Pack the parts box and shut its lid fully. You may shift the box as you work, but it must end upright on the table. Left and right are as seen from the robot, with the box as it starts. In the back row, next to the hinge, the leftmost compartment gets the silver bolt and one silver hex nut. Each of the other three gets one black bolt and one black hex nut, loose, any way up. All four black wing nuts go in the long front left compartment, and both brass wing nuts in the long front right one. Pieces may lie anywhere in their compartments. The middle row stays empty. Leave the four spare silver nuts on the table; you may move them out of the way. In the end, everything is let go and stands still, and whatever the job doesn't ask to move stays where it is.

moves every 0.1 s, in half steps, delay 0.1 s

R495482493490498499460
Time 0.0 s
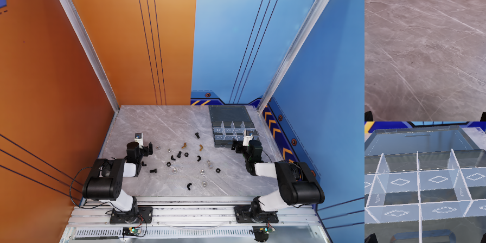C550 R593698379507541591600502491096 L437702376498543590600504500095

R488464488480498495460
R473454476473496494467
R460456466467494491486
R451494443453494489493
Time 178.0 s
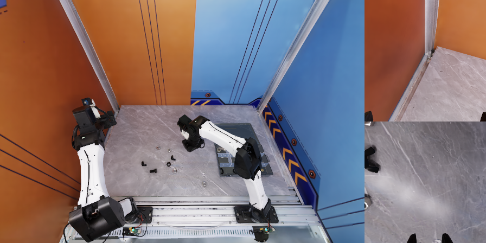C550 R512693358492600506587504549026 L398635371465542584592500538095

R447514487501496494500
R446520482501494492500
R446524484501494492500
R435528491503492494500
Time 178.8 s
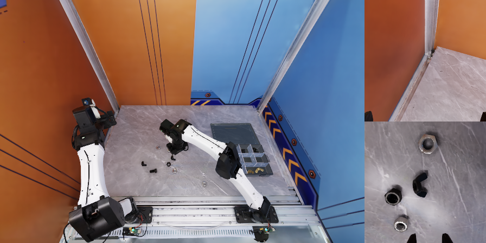C550 R491697356490599507581504558026 L398635371465542584592500538095

R480536495503498492500
R484534496503498494500
R488530498503498494500
R492530501503498494500
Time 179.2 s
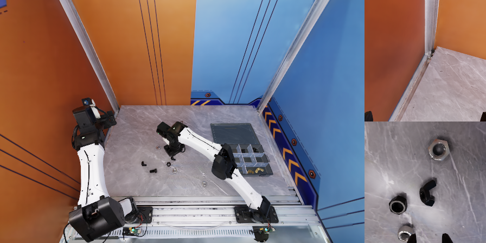C550 R488701355491599507580503559026 L398635371465542584592500538095

R492532503505498495500
R492532503505498497500
R490532503505496497500
R492534499505496497500
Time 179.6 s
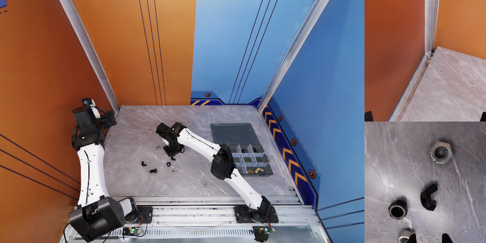C550 R487702356491599507580503560026 L398635371465542584592500538095

R496530497503496494500
R499528496503498494500
R498520498503498494500
R498520498503498494500
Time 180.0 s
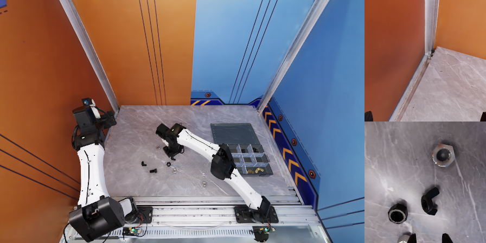C550 R487704356491599507580503560026 L398635371465542584592500538095

R498520498503498494500
R498518498
R500516498
R504510501
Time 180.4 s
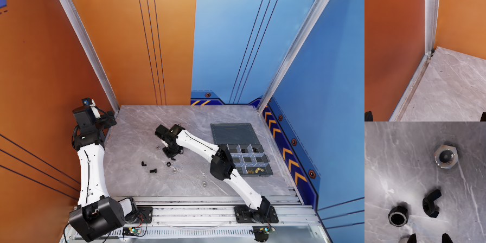C550 R486705355492599508579501561026 L398635371465542584592500538095

R504506501
hold
hold
hold
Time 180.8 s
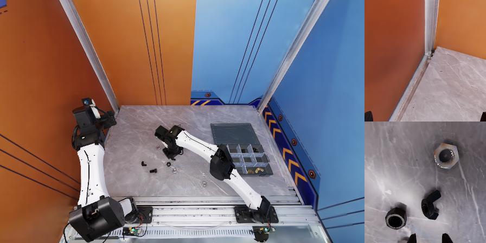C550 R486707355493599508579500561026 L398635371465542584592500538095

hold
R500504502500502500515
R499510504500504500515
R499516504500508500508
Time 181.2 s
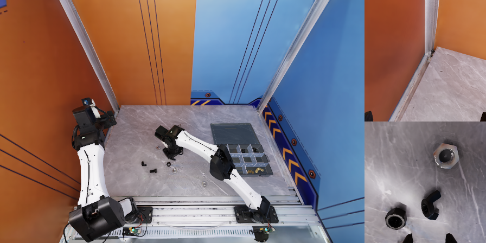C550 R486707355493599508579500561036 L398635371465542584592500538095

R499520504500510500500
R497522506500510500500
R495520507500512502500
R495514505500510502500
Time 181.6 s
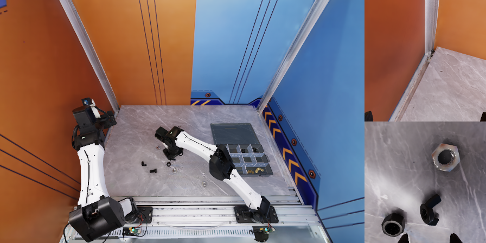C550 R486710356494599508581500559040 L398635371465542584592500538095

R497512506500508502500
R497514504500506502500
R497518504
R497520504
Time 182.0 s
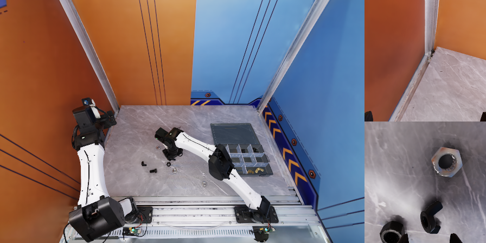C550 R486712356494599508582500558040 L398635371465542584592500538095

R497516506
R497518506
R497520506
R497520506
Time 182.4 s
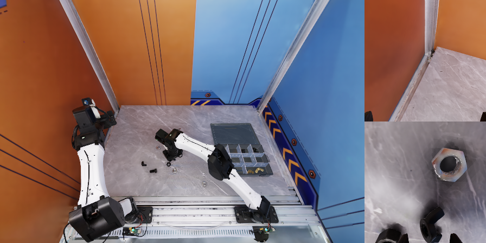C550 R486715356494599508582500558040 L398635371465542584592500538095

R497520506
R497516504
R497510504
R498504502
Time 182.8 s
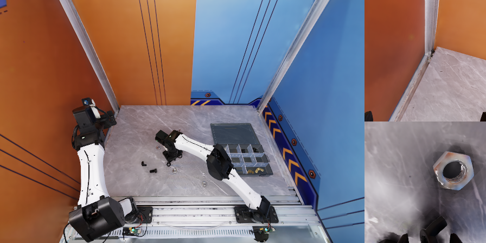C550 R485717356494599509582500558040 L398635371465542584592500538095

hold
hold
hold
R500500502500502500460
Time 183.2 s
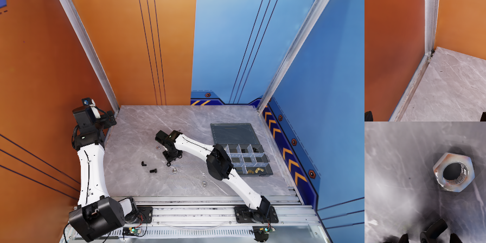C550 R485718356494599509582500557040 L398635371465542584592500538095

R500500500500502500460
R498498500500500500483
R500498500500500500484
R500498502500500500484
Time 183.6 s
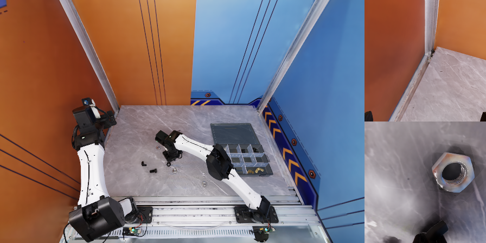C550 R485718356494599509583500556017 L398635371465542584592500538095

hold
hold
hold
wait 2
R509450495498506500490
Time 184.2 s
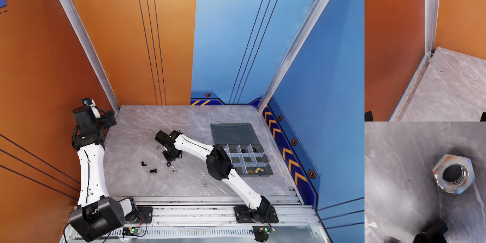C550 R485718357494599509583500556017 L398635371465542584592500538095

R518404488498510500490
R541378479496516499490
R567372471494520499490
R590386466494520499490
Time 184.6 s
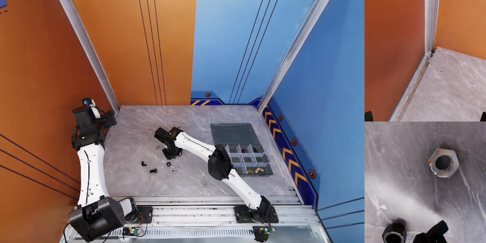C550 R487710355495600508585500553017 L398635371465542584592500538095

R597398471496520501490
R596416477497520506490
R562442486499514506490
R558462486501514508490
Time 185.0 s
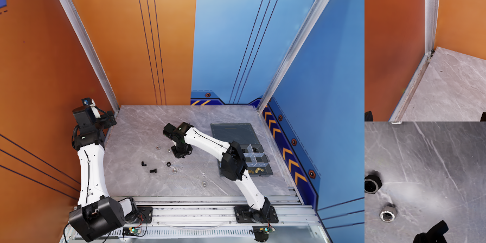C550 R502698351499600505590498544017 L398635371465542584592500538095

R563470484501514508490
R584472479499516506490
R562460492505514511490
R559460494506512513490
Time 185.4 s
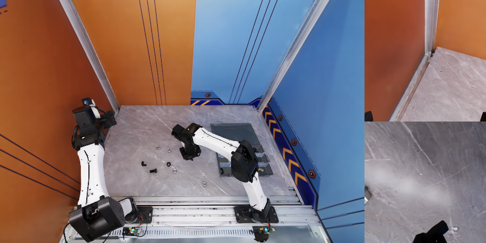C550 R514698347502600501592497538017 L398635371465542584592500538095

R564468489505512511490
R579474483503514508490
R564474489503512508490
R562474488503512508490
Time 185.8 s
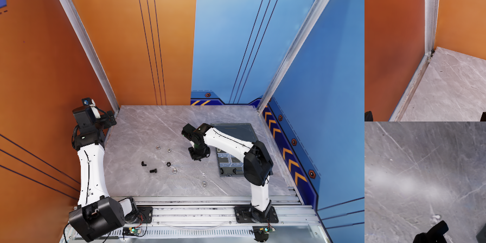C550 R525696346502600501595498531017 L398635371465542584592500538095

R567476485503512508490
R582480479501512506490
R567478483503510506490
R565478485503508506490
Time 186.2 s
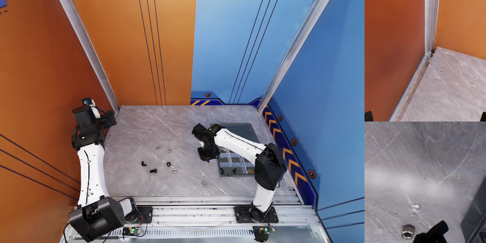C550 R537696344502600500597499523017 L398635371465542584592500538095

R569482481503508506490
R584486475501510504490
R567484481501508506490
R565484481503506506490
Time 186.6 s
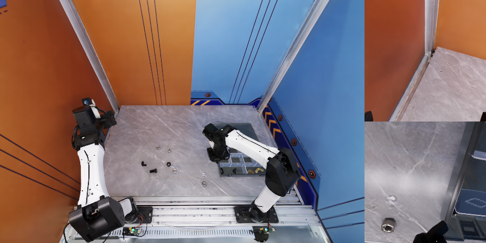C550 R548695342501600499599499516017 L398635371465542584592500538095

R570490477501506504490
R587496472500508502490
R564492477
R556502477502504502490
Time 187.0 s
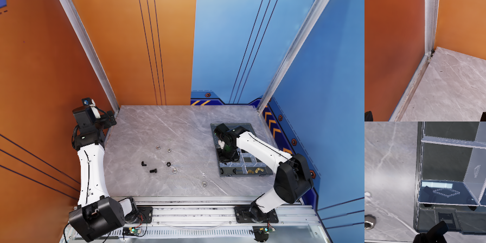C550 R560695340501600499600499509017 L398635371465542584592500538095

R552514477500502502490
R545536478500504502490
R536544487502506502490
R515542494505502505490
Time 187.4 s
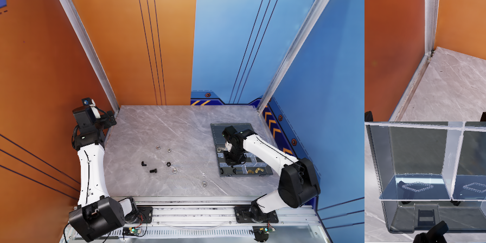C550 R568699337502600495600498504017 L398635371465542584592500538095

R504536501507500505490
R499534504509498505490
R497534504507498505490
R500534500506498503490
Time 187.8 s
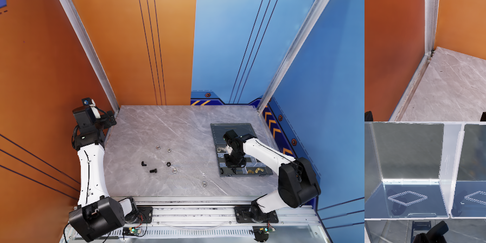C550 R569705336502600496600498503017 L398635371465542584592500538095

R500532500
R500528498
R501518496
R501516496
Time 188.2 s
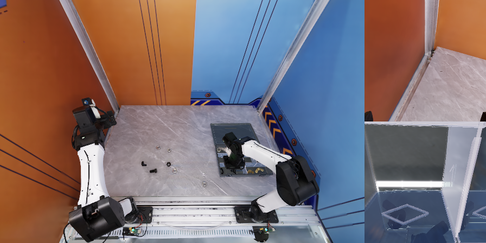C550 R569710336501600497600499503017 L398635371465542584592500538095

R503518494
R503522490
R504522488
R503516490
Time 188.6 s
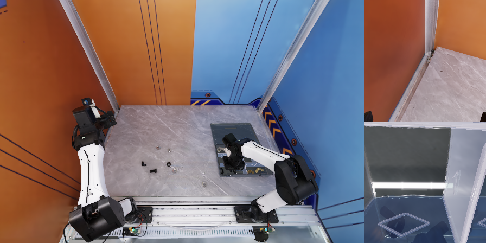C550 R569712336501600498600499503017 L398635371465542584592500538095

R503510494
R503506494
R503506492
R503504490
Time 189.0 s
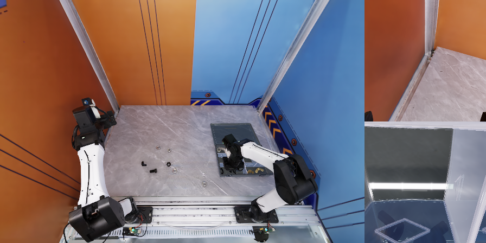C550 R569713337501600499600499503017 L398635371465542584592500538095

R504504488
R503502490
hold
R500494502
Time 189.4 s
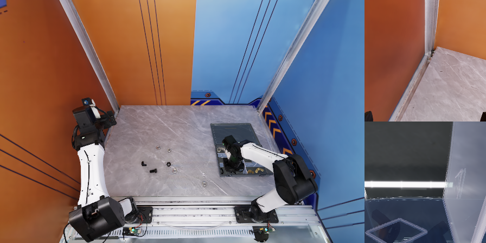C550 R570715335501600497600499503017 L398635371465542584592500538095

R497494504
R497494504
hold
hold
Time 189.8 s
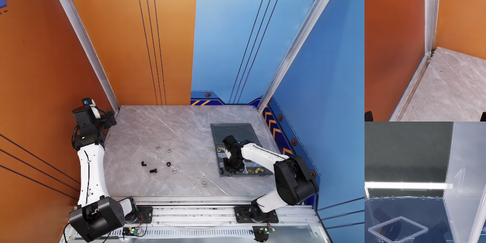C550 R570714335501600498600499503017 L398635371465542584592500538095

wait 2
R500500500500500502515
R500500500500500502515
R500500500500500500513
hold
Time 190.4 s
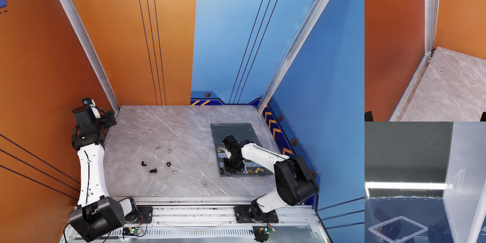C550 R570714336501600499600499504030 L398635371465542584592500538095

hold
hold
R500456500
R500410500500498500500
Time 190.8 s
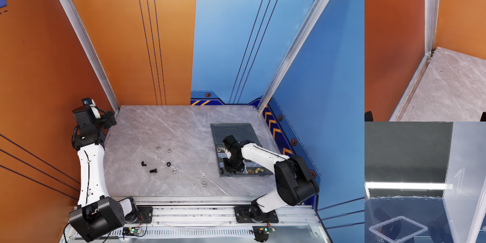C550 R570714335501600498600499504030 L398635371465542584592500538095

R492394501500494502500
R486402498500490502500
R478436485492486499500
R468456481488486496500
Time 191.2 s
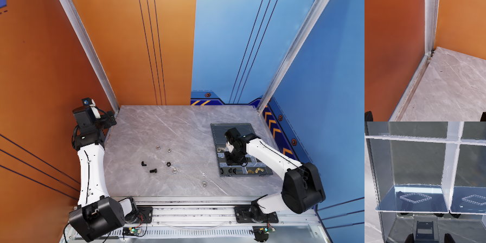C550 R568699339499600504600501505030 L398635371465542584592500538095

R441470488492482499500
R422482495494480499500
R428494498492486499500
R425498502494488499500
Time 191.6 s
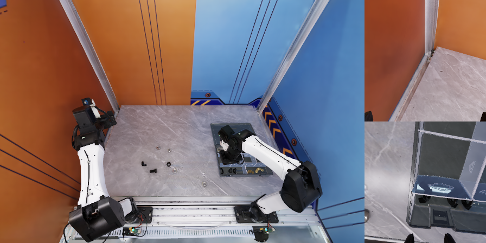C550 R559694338498600503599501517030 L398635371465542584592500538095

R421500505496490499500
R410500506498486500500
R435502505498492500500
R437502505498492500500
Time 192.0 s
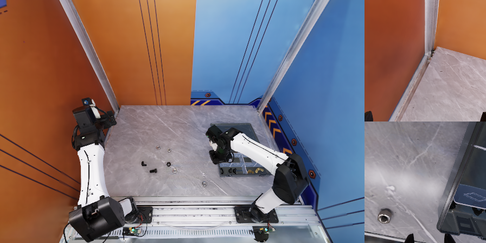C550 R547693339498600502596501526030 L398635371465542584592500538095

R430502508498492500500
R410502512500486500500
R431506505498490500500
R435506503498490500500
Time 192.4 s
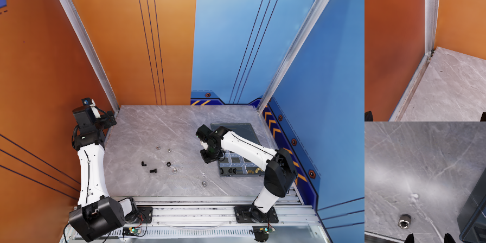C550 R535693340497600502594502533030 L398635371465542584592500538095

R430504506498490500500
R412504510500486500500
R433508503498490498500
R436510499498490498500
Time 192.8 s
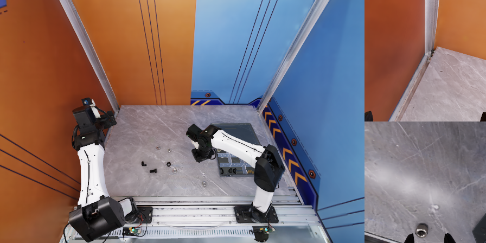C550 R524693342495600503592503540030 L398635371465542584592500538095

R433508501498488498500
R414506506498486498500
R436510499499488496500
R438514497497488495500
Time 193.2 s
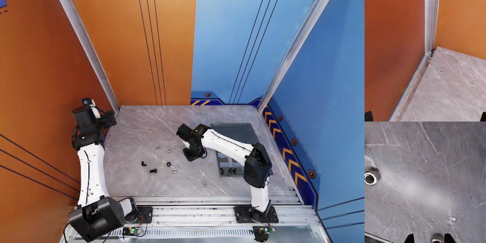C550 R512692344493600504589504546030 L398635371465542584592500538095

R438514497497486494500
R415514502499482496500
R438518497499484496500
R445526492497484494500
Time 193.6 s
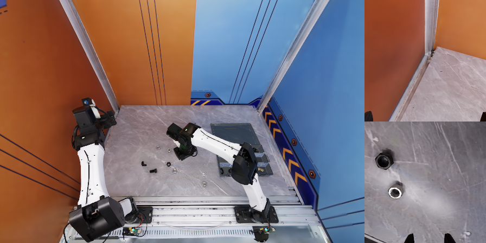C550 R501692345491600505585505552030 L398635371465542584592500538095

R442530494497484494500
R425530502499482496500
R442534494499484494500
R459542488497484492500
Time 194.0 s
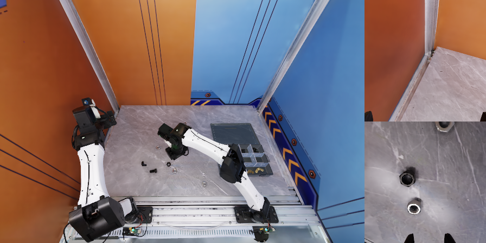C550 R490694347490599506581505558030 L398635371465542584592500538095

R471542490497488492500
R466542497497488494500
R468542496497488494500
R479544491497490494500
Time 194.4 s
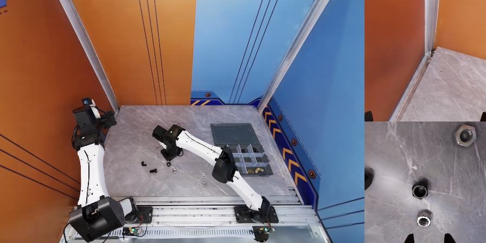C550 R484697347490599506578504562030 L398635371465542584592500538095

R490544486497490492500
R493540489497492494500
R493544491497492494500
R491550491497492494500
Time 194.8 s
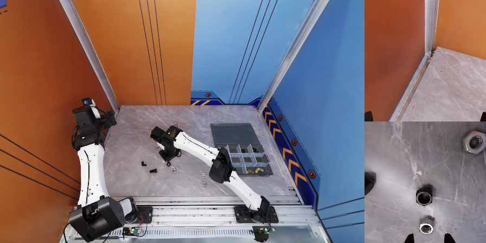C550 R482699347491599505576504565030 L398635371465542584592500538095

R489552492499492494500
R489550492499494494500
R489546490499494494500
R491540491499496496500
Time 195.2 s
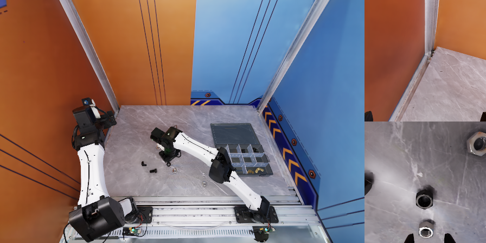C550 R482701347491599505575504566030 L398635371465542584592500538095

R493538491497496494500
R495534493497498494500
R493526493
R497522494
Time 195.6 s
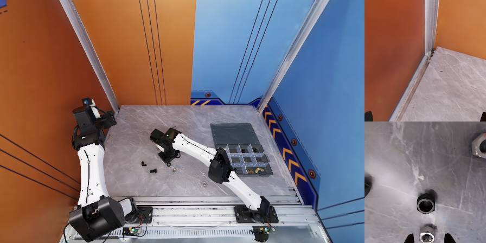C550 R481704347491600505574503567030 L398635371465542584592500538095

R499512496
R498502498
hold
hold
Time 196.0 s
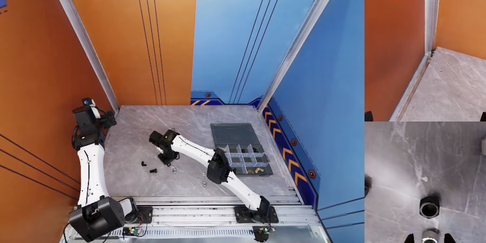C550 R481706346493600504574503567030 L398635371465542584592500538095

hold
hold
hold
hold
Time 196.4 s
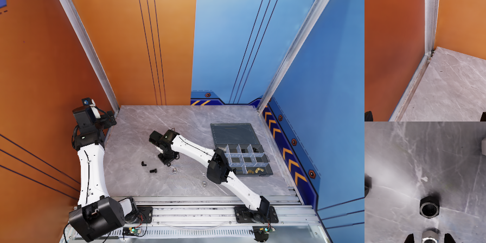C550 R481706346493600504574503567030 L398635371465542584592500538095

hold
hold
R500506502502500500511
R500512502502502500511
R500518500502502498506
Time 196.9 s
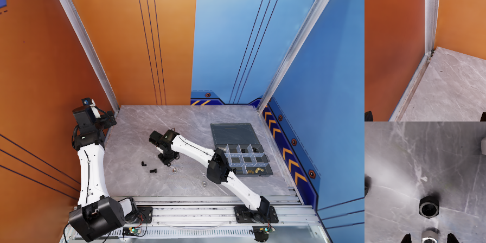C550 R481707346493600504574502567038 L398635371465542584592500538095

R500518500
R496516501504502501500
R496518501
R498514502
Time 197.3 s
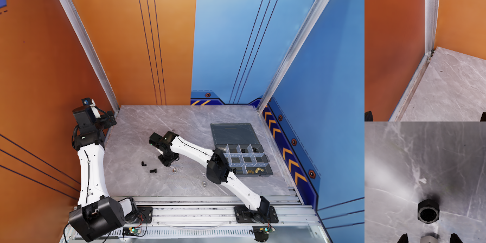C550 R481710346495600504574501568041 L398635371465542584592500538095

R495512503
R497512504
R495514503
R498518502
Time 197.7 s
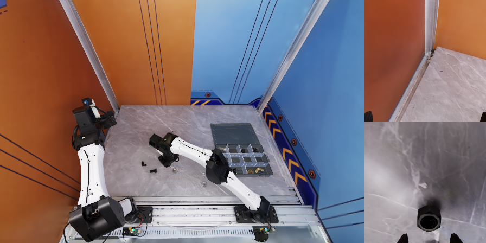C550 R481712346495600505574500568041 L398635371465542584592500538095

R497516504
R497516504
R495516503
R497518504
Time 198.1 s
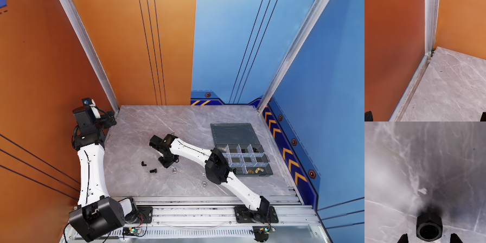C550 R481715346495600505574500568041 L398635371465542584592500538095

R497520504
R500518502
R500512502
R500510502
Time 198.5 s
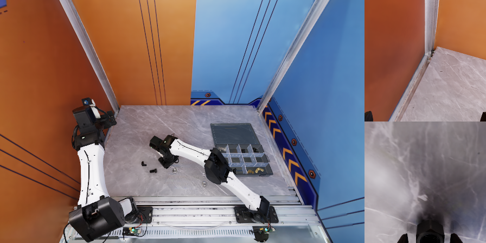C550 R480717346495600505574501568041 L398635371465542584592500538095

R500506502
R502506500
R502506500
hold
